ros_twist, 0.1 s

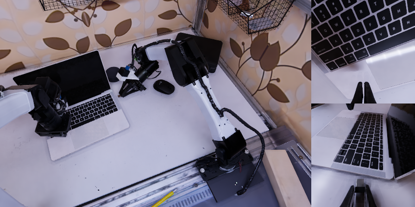R 419 -54 22, -25 87 -43, 96 27 0, 13. L 297 204 49, 2 -1 -100, -32 -95 0, 0. Camera -117 3 715, 52 -20 -83, -36 -93 0

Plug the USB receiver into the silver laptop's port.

right_twist: {linear: {x: 0.017, y: 0.019, z: -0.003}, angular: {x: 0.00, y: 0.00, z: 0.00}}
right_gripper: {position: 0.000}
left_twist: {linear: {x: 0.000, y: 0.000, z: 0.000}, angular: {x: 0.00, y: 0.00, z: 0.00}}
left_gripper: {position: 0.000}
